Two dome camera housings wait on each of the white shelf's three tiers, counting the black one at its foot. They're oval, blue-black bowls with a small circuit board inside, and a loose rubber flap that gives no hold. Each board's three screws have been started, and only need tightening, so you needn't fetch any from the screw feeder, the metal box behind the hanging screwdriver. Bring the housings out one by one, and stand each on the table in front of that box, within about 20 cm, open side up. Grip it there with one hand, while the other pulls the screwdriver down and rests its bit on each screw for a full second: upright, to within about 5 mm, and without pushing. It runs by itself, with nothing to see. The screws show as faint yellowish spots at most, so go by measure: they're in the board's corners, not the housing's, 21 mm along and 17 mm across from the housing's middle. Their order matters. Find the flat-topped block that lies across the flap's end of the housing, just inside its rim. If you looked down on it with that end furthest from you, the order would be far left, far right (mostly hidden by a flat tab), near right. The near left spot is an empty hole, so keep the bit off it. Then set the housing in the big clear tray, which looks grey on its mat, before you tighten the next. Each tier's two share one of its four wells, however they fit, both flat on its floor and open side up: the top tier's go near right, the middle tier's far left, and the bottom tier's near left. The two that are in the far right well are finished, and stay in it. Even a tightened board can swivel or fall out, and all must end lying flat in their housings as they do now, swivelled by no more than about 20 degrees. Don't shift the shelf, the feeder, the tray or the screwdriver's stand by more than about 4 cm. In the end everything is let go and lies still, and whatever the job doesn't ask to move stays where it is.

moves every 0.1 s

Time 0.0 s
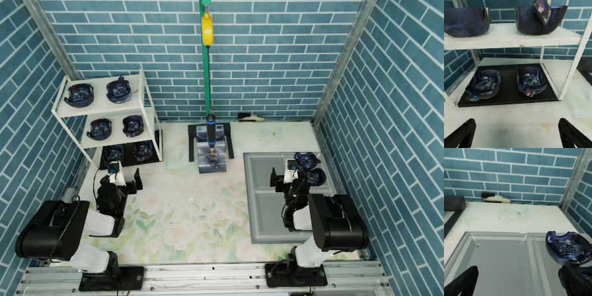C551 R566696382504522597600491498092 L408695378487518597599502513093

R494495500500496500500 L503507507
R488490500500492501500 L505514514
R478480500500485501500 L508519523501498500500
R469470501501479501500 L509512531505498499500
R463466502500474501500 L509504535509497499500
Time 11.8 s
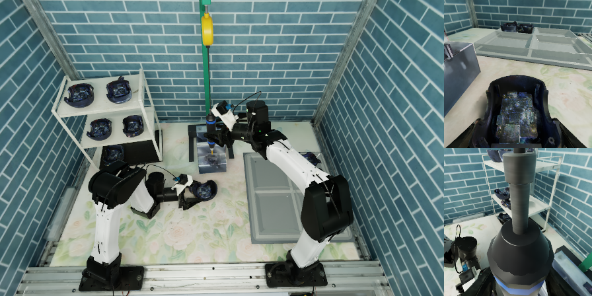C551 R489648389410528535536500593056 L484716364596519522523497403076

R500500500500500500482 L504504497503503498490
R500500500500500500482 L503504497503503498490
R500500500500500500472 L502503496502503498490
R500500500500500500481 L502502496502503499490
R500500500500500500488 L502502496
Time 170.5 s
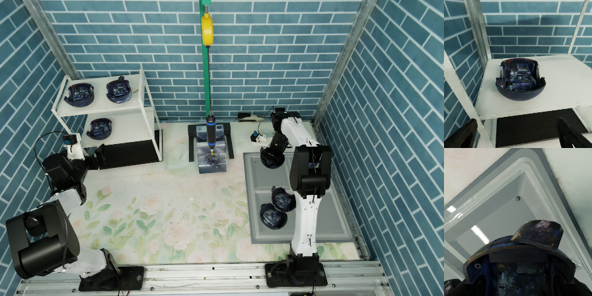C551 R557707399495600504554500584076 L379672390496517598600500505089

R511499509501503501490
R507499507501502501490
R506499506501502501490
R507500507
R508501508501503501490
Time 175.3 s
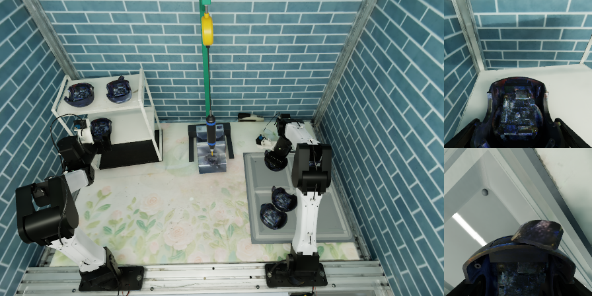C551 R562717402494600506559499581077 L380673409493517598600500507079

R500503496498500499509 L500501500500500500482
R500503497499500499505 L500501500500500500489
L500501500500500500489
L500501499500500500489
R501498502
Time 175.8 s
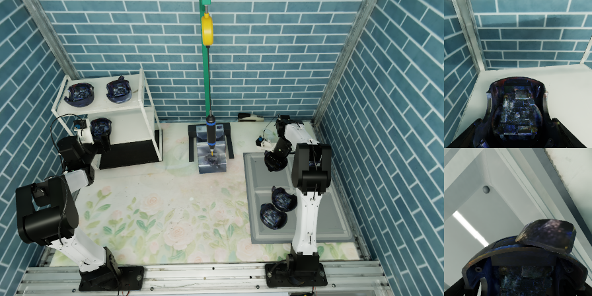C551 R562719401494600504559500581084 L380673409493517598600500507076

R501498502
R501497502
R501498502
R501498502
R501498502
R500498502
R500498502
R500498501
R500498501
R500498501
R500498501
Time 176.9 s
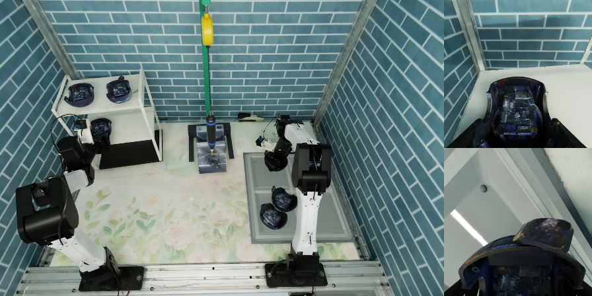C551 R562719402495600505559499581084 L380673409493517598600500507076

R500498501
R500498501
R500498501
R500498501
R500498501
R500498501
R500498501
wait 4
R499489501 L500496498
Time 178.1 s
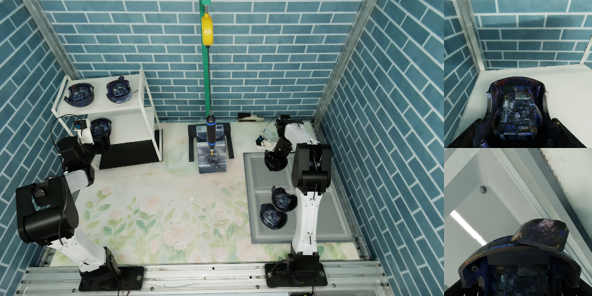C551 R562718402495600505559499581084 L380673409493517598600500507076

R499479502 L500491496
R500469501 L501487489
R500466496 L503483481
R497462490499500503500 L503482472
R493458485499499504500 L502482467
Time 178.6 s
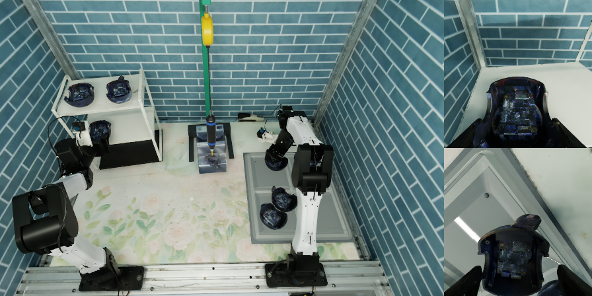C551 R562708404494600507559497581084 L381671403493518598600500507076

R491455484500499506500 L501485468
R482453483505497511500 L502488464
R474455481509496516500 L504489460
R475467481508496515500 L504490467
R472471484509495517500 L505489466502502501490
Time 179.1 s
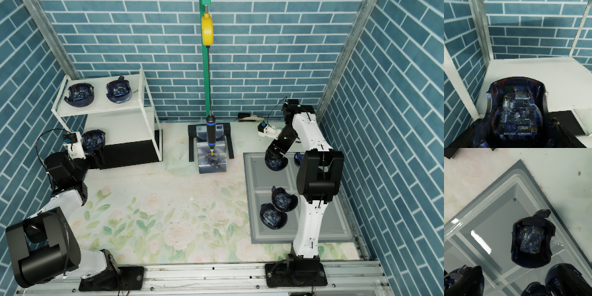C551 R557692398483598514558499582084 L381669388492518598600498509076

R470474488511494519500 L506490464502503502490
R473480490510494517500 L505494467501503501490
R472475490511494518500 L515496470501507502490
R470471492513495519500 L526501473501511502490
R471473491512495519500 L530506474500513502490
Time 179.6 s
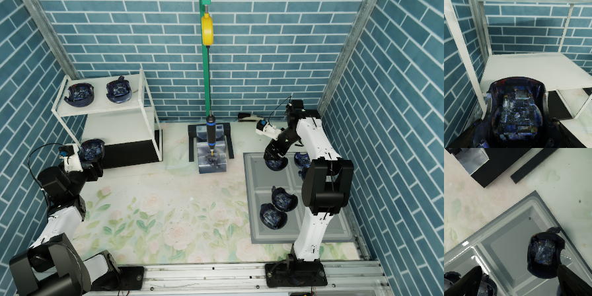C551 R549684393464591523554500584084 L385670375496517598600498504076

R470472491512495519500 L535508479501516502490
R469472493511495519500 L539508486501518502490
R468472491511495519500 L544511488501520502490
R474479494508496515500 L534504492502515502490
R472478493508495515500 L536502492503516502490
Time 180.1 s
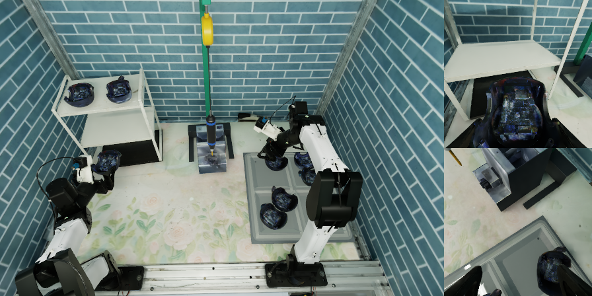C551 R541675390448580531551500586084 L398676369514519597599496487076

R469477494509495517500 L538502492504517503490
R465475491509494518500 L544505490505519503490
R471478493508495515500 L533500493505515503490
R469475495509495516500 L533498493506515503490
R467475495509495517500 L535497493507516504490
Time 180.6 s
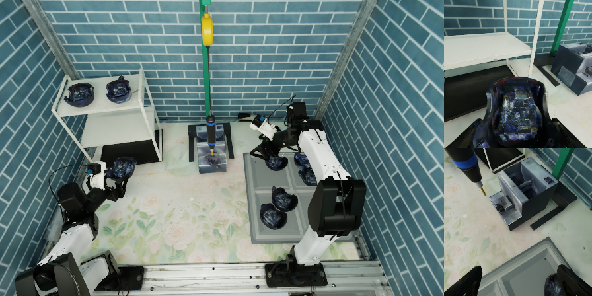C551 R532668388436568535547500588084 L411682366530520593595495470076

R462473493509495519500 L544502490506519503490
R470476495507495515500 L533499492506515503490
R469474496508495516486 L532499493506515503490
R467473496509495517486 L534501494506516503490
R461471493509494519493 L542507493506519502490
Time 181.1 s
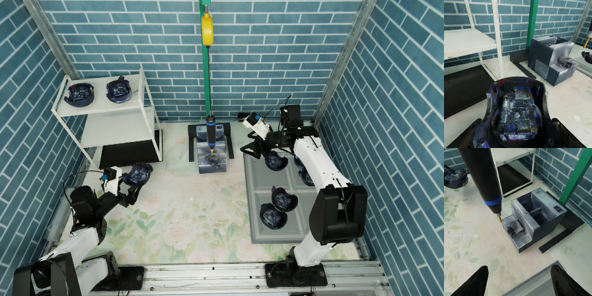C551 R521662386424555536544501590070 L425687363548520585588495452076

R457467494510494520500 L546508494506520502490
R457465496511494520500 L545506496507520502490
R458465497510495520500 L543501499509519502490
R461470500509496516500 L542499501510519501490
R463474504508497513500 L542500503510519501490
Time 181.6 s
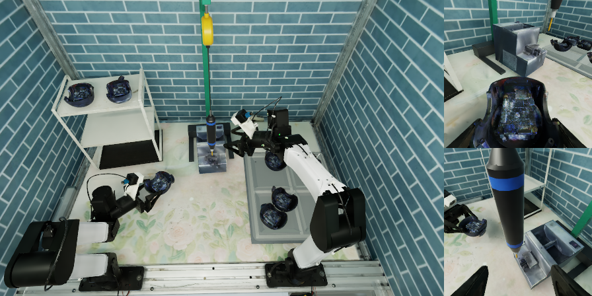C551 R505654384414536535538502592070 L443697360568523570573492432076

R465478506507497511500 L543498505511519500490
R469487509505499508500 L543495508512519500490
R472495513503500505500 L544492511513519499490
R475497515502501503500 L543493511513519499490
R478494515503501502500 L544497509511520499490
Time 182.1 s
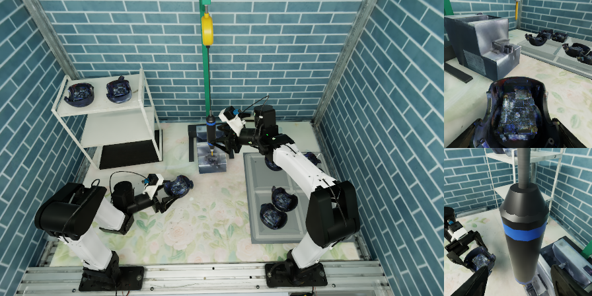C551 R494651386411530533535503594070 L460703361582521553555493417076

R481492513504502502500 L544501508510520498490
R483493512504502502500 L544503506509520498490
R487495509503501502486 L544505505507520498490
R491496508503501502486 L542505504507520498490
R495497507503501502492 L539504503506519498490
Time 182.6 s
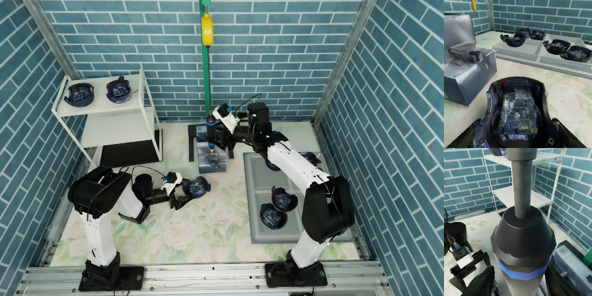C551 R490651388411530534536502593056 L476708364592518533535496406076

R496496506504501502500 L529504501505515499490
R496496505504501502500 L521507499504511499490
R496497505503500501500 L515511498502509500490
R496498504 L513514498502508500490
R497500503 L511508499503507499490
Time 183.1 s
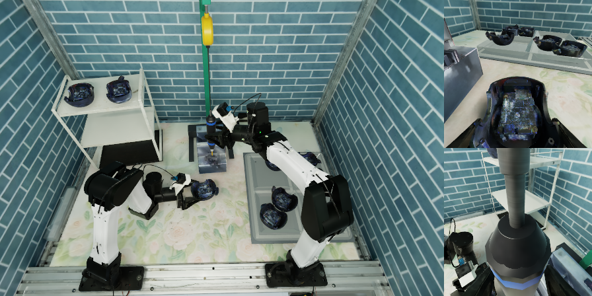C551 R489650389411529535537501593056 L483713364595518524525496403076

R498499501 L508505500504506499490
R499497500 L506503500504505498490
R500497500 L505504500504504498490
R500498500 L504503500504503498490
R500499500501500500481 L504503500504503498490
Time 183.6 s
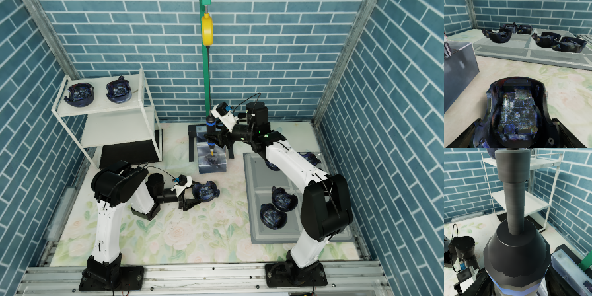C551 R489650389411528535536500593052 L483716364596517522523497403076

R500500499500500500481 L504505500503503499490
R501500499500500500472 L504504500502503499490
R501501499500500500482 L503504499
R500501499500500500488 L503504498
R501501499500500500488 L503504499
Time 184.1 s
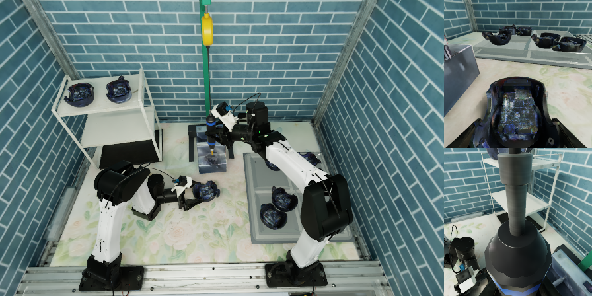C551 R489650390411528535537500593033 L484716364596515522523499403076

R500501499500500500488 L503504499
L503504498
L502504498
L501504498
L501503498
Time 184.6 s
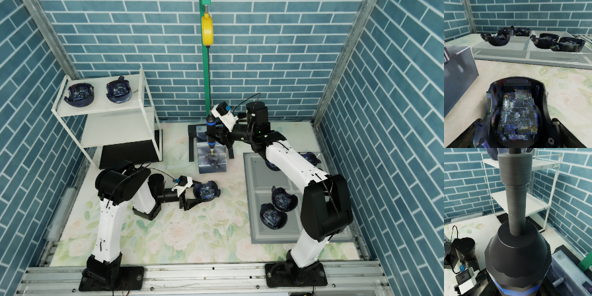C551 R489649390411528535537499593033 L484716364597515521521500402076

R501502499 L500504498
R501502499 L500504498
R501502499 L500503498
L500503498
L500503498
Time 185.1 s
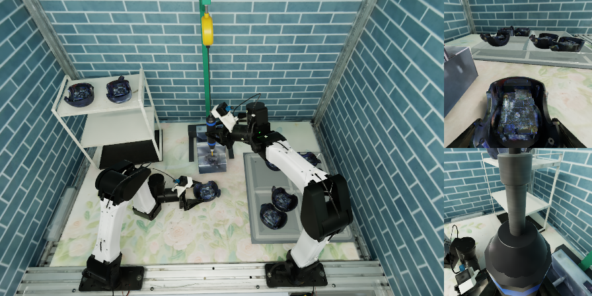C551 R489650389411528535537500593033 L484716364597515520521501402076

L500503499
L499503499
L500503499
L499503499
L499503499
L499503499
L499502499
L499502499
L500502499
L500502499
R499506491 L500502499
R498512483501500502490 L500502499
R495520474502500502490 L500502499
R492523470504500503490 L500502499
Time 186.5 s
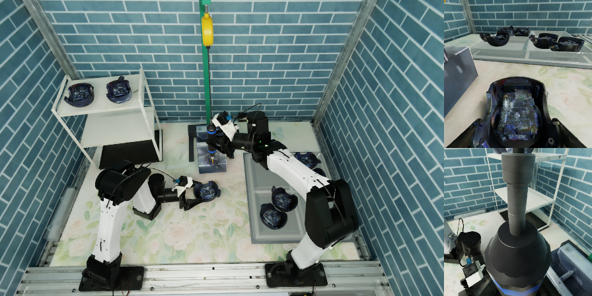C551 R489656383410528534536500593033 L485716364597515520520501402076

R492520474505501504490 L500502499
R493522478505501504490 L500502499
R494521484505502504490 L500502499
R494519487505501503490 L500502499
R495517492504501503490 L500502499
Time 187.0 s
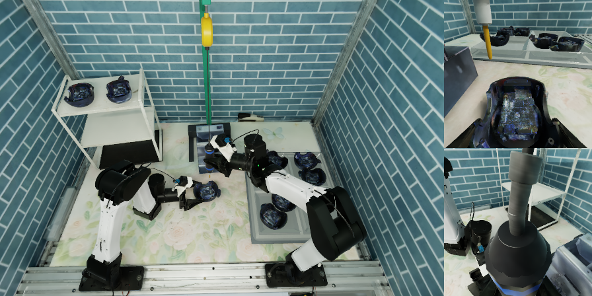C551 R488667372410525535536499593033 L485716364597515520520501402076

R496514496504501503490 L500502499
R496512499503501502490 L499502499
R496513500 L500502499
R495513500 L500502499
R496516501 L500502499
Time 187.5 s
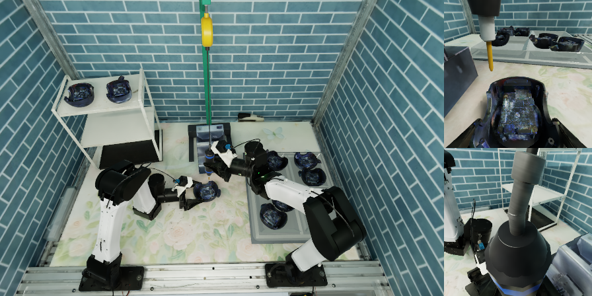C551 R487669371409520537537495593032 L485716364597515520520501402076

R496519501 L500502499
R496521502 L500502499
R496522501 L500502499
R496519501 L499502499
R496516501 L500502499
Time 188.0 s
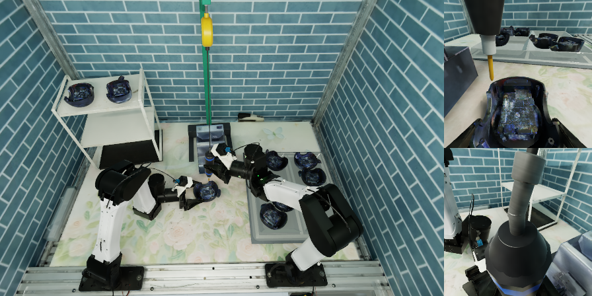C551 R487672371409520537537495593032 L485716364597515520520501402076

R496513501 L500502499
R496513501 L500502499
R497513501 L500502499
R496513501497500499490 L500502499
R497512500 L500502499
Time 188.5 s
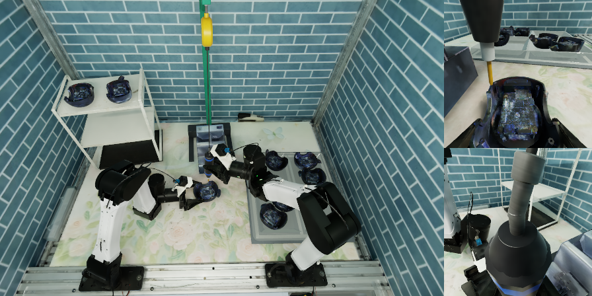C551 R487674371409520537537495593032 L485716364597515520520501402076

R499508500 L500502499
R500504500 L500502499
L499502499
L500502499
L500502499
R502503500 L500502499
R504506501499500499490 L500502499
R505509501 L500502499
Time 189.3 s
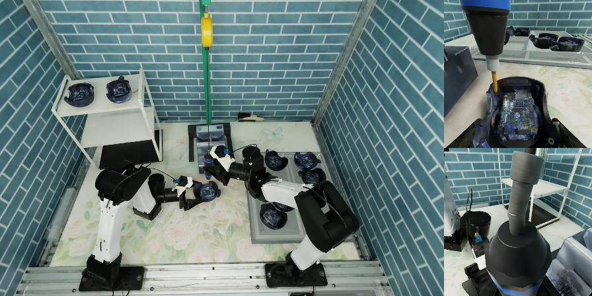C551 R487676371410522537537497593032 L485716364597515520520501402076

R504507501 L500502499
R503505500 L500502499
R503502500 L499502499
R503500500 L499502499
R503500500 L500502499
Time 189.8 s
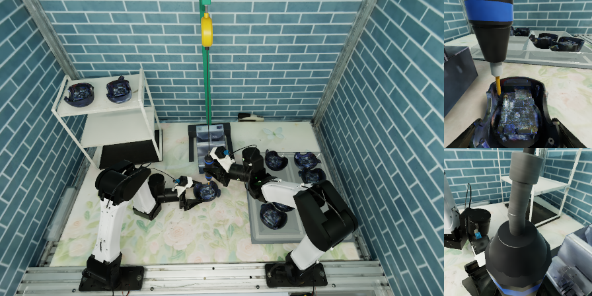C551 R487678371410523537537498593032 L485716364597515520520501402076

L500502499
L500502499
R500502499499499499490 L500502499
R500504498498499498490 L499502499
R501507498497499498490 L499502499
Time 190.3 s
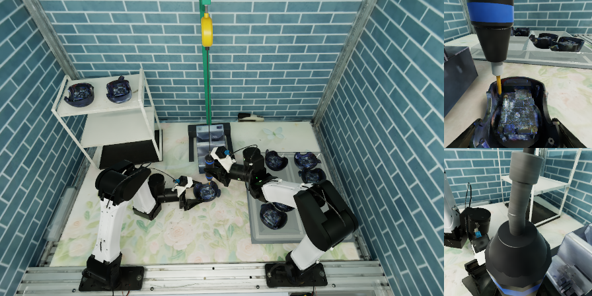C551 R487678371410523536537498593032 L485716364597515520520501402076

R501508497496500497490 L500502499
R501507498496500498490 L500502499
R501506498497500498490 L500502499
R500504499497500498490 L499502499
R500504499 L499502499
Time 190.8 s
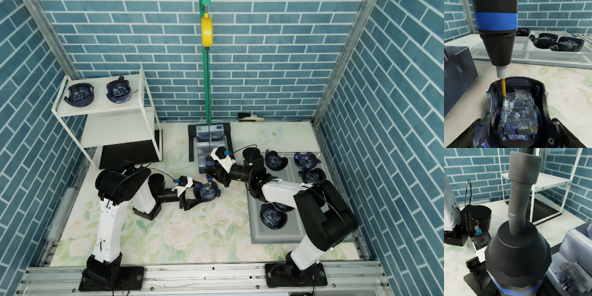C551 R488679370410525535536499593032 L485716364597515520520501402076

R500503499 L500502499
L500502499
L500502499
L499502499
L500502499
L500502499
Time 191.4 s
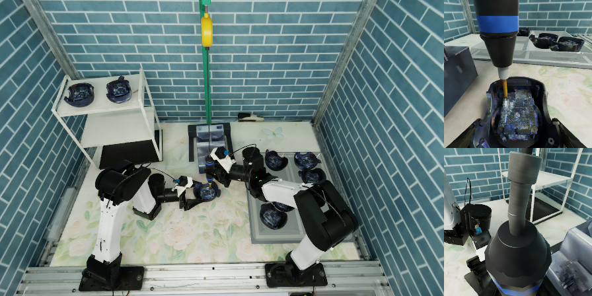C551 R488680370410526535536500593032 L485716364597515520520501402076

L500502499
L500502499
L500502499
L499502499
L500502499
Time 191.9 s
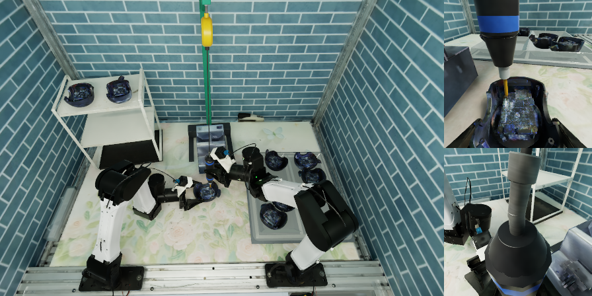C551 R488680370410526535536500593032 L485716364597515520520501402076

L500502499
L500502499
L500502499
R500491503505500503490
R498481505510500506490 L500502499
R499474500512500507490 L500502499
R499467494514500508490 L499502499
R501473488511500507490 L500502499
R501477487509500506490 L500502499
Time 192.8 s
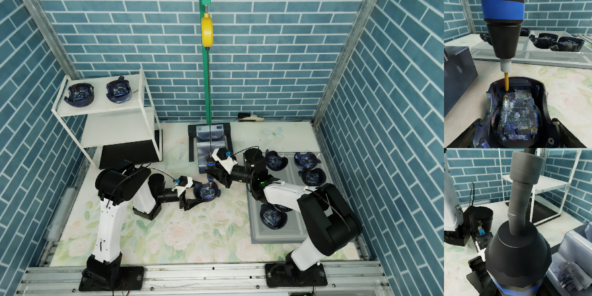C551 R489677368410523536537497593032 L485716364597515520520501402076

R498483487507500505490 L500502499
R497488490505500504490 L500502499
R497491492504500503490 L500502499
R498492494504500503490 L500502499
R498493494504500503490 L500502499
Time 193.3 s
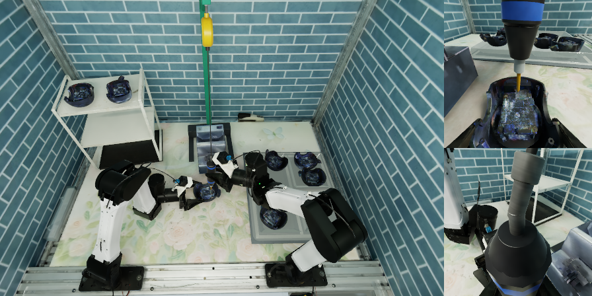C551 R489678365410524537537498593032 L485716364597515520520501402076

R497492494504499503490 L500502499
R497492495503499503490 L500502499
R497492496503499502490 L500502499
R497492497503499502490 L500502499
R497491497503499503490 L499502499
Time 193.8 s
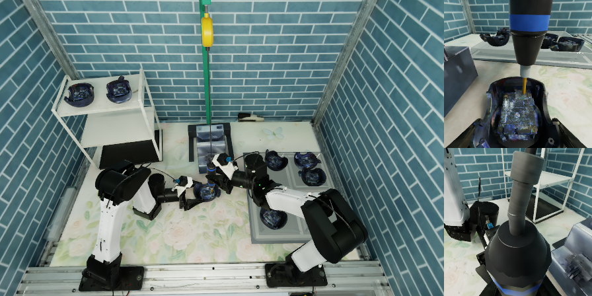C551 R489680364410525536537499593032 L485716364597515520520501402076

R497490497504499503490 L500502499
R496489497504499503490 L500502499
R496489497504499503490 L500502499
R497489497504499503490 L500502499
R497490498504499503490 L500502499
R498491500504500503490 L500502499
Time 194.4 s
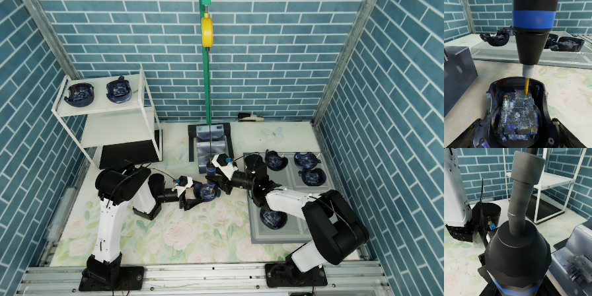C551 R489679363410524536537498593032 L485716364597515520520501402076

R498492501503500502490 L499502499
R499494501 L499502499
R500496501 L500502499
R500497501 L500502499
L500502499
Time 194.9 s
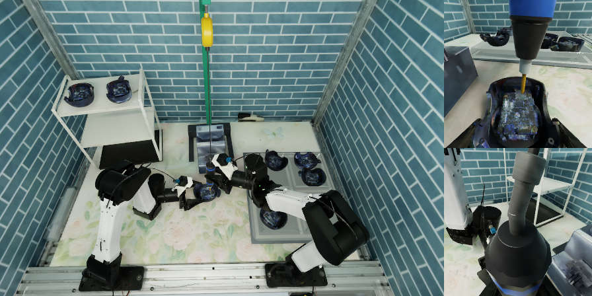C551 R489677363410522536537497593032 L485716364597515520520501402076

L500502499
L499502499
R500501501 L500502499
R500502500 L500502499
R500502500 L500502499
L499502499
R501505500498500499490 L499502499
R501508499496500498490 L500502499
R501510498495500497490 L500502499
R502512498494500497490 L500502499
R502511498495500497490 L499502499
R501509498496500498490 L499502499
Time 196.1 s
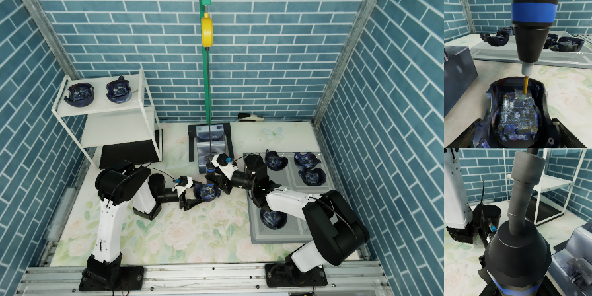C551 R489678363410524536537498593032 L485716364597515520520501402076

R501508499496500498490 L500502499
R501507499497500498490 L500502499
R501507499497500498490 L499502499
R501507499497500498490 L499502499
R501506499497500498490 L500502499
R501504499 L500502499
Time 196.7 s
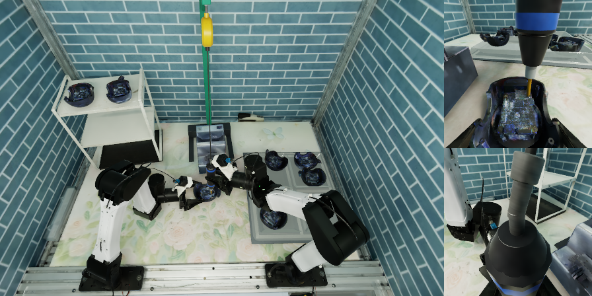C551 R489680363410526536537500593032 L485716364597515520520501402076

R500502500 L499502499
L500502499
L500502499
L499502499
L500502499
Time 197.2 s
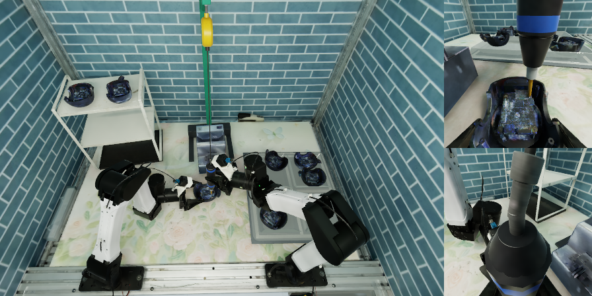C551 R489680363410526535537500593032 L485716364597515520520501402076

L500502499
L499502499
L499502499
L500502499
L500502499
R499490502505500503490 L500502499
R497480505510500506490 L499502499
R491473506512500507490 L499502499
